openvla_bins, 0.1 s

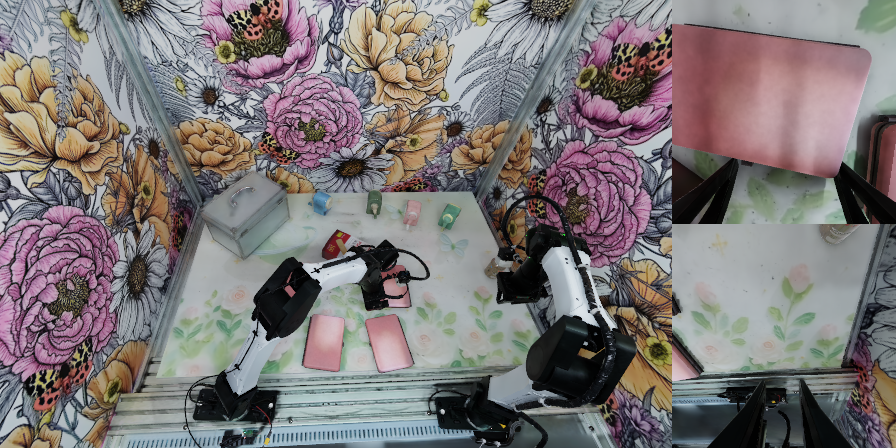R 455 203 798, -2 65 76, 100 3 0, 33. L 126 221 951, 25 52 81, 15 81 -57, 93. Camera 885, 2 -64 -76

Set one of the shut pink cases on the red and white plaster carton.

128 128 128 128 128 128 87 131 128 128 128 128 128 255
